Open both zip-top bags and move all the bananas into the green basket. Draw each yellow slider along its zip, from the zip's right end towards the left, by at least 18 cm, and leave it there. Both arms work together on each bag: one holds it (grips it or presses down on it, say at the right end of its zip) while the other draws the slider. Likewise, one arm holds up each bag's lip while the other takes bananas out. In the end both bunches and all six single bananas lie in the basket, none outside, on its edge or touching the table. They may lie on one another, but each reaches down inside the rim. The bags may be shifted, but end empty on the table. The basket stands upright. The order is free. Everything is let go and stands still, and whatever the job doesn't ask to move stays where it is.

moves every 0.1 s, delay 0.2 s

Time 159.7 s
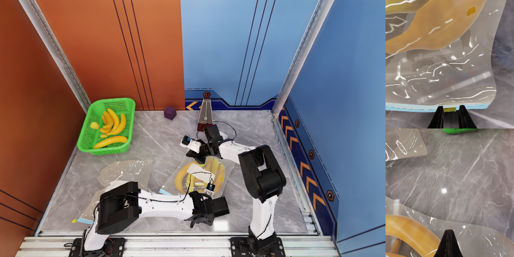C549 R490701380426564522523493597000 L512717319512595530593500462015

R506514496496501497500 L494500500502499500490
R506513496496501496500 L494500500501498501494
R506514496496502496500 L494500500501498501494
R506514496496502496500 L498500504501495501494
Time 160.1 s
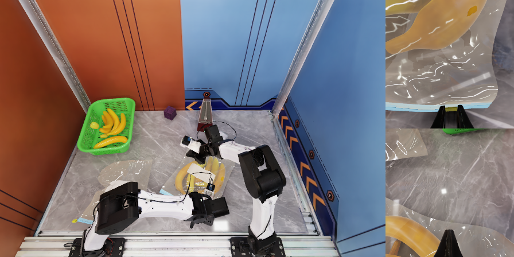C549 R490701380426564522522493597000 L512717319513595530593500462014

R506514496496502496500 L501500507501492501490
R506514496496502496500 L502499511501489501490
R506513497496501496500 L501500514501486500490
R505513497496501497500 L496500515501486500490
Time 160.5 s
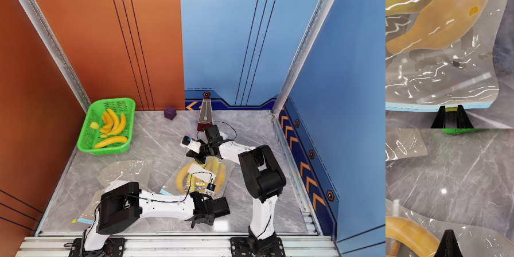C549 R490701380426564522523493597000 L513717319511595530593500464014

R505512497496501497500 L492500516501486500490
R504512497497501497500 L489500516501486500490
R504512497497501497500 L487499517501486501490
R504512497497501497500 L484500518501486501490
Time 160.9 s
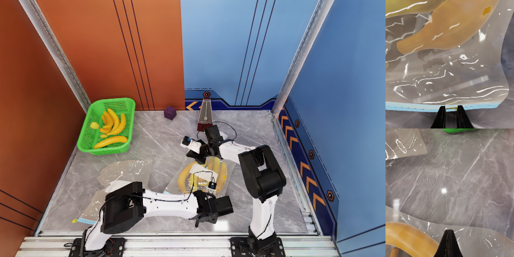C549 R491701380427564522523493597000 L514717321511595531595499469014

R504512497497501497500 L482500519501486501490
R504512497497501497500 L482500517501487502490
R504511496497501497500 L482500515501488502490
R503511496497501497500 L483500514502489502490
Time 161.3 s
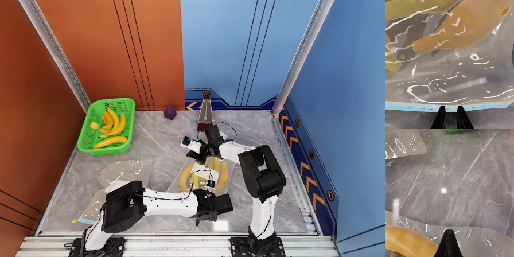C549 R491702380427565522523493597000 L514717322511595531596498473014

R503511496497501497500 L483500513501489502490
R503511496497501497500 L483500513501490502490
R503511496497501497500 L483500513502490502490
R503511496497501497500 L483500513502490503490
R503511496497501497500 L483500513501490503490
R503511496497501497500 L483500513501490503490
R503511496497501497500 L483500513502490503490
R503511496497501498500 L483500513502490503490
R503511496497501498500 L483500513502490503490
R503511496497501497500 L483500512501490503490
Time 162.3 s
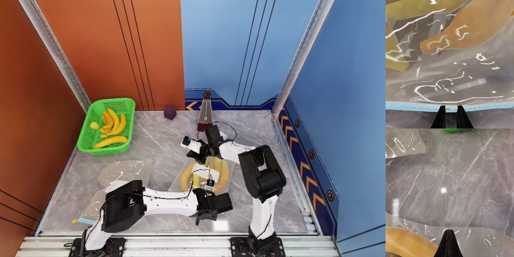C549 R491702380427565522523493597000 L514717323510595531597498475014

R503511496496501497500 L484500511501491503490
R503511496496501497500 L485500509501493503490
R503511495496500497500 L485500508501493503490
R503511496496500498500 L485500508501494503490
